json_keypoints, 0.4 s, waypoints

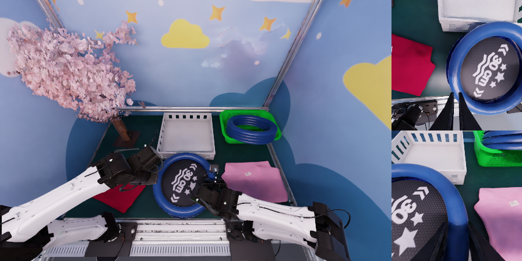R 191 -144 118, 76 -1 -66, -1 -100 1, 39. L 180 125 191, 31 -10 -95, 0 -99 11, 10. Camera -53 -55 795, 63 -1 -77, 0 -100 1
{"right": {"points": [100.4, -141.9, 196.6, 191.4, -114.4, 117.8, 190.6, -173.0, 118.2]}, "left": {"points": [143.2, 137.7, 304.6, 180.0, 110.4, 192.7, 180.0, 140.0, 189.5]}}

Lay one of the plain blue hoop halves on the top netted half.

{"right": {"points": [102.8, -140.2, 190.3, 192.7, -99.4, 110.9, 192.3, -180.7, 110.4]}, "left": {"points": [155.7, 135.4, 270.2, 190.4, 110.9, 157.0, 190.5, 140.4, 154.6]}}
